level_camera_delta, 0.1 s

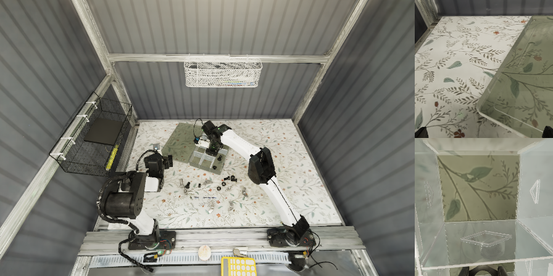R 25 833 572, -16 97 18, 35 -12 93, 22. L -265 797 523, -20 42 89, 98 9 18, 94. Camera 877, 0 77 64, 100 0 0

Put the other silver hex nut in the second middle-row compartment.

R497498510505501503478 L500500500500500500500
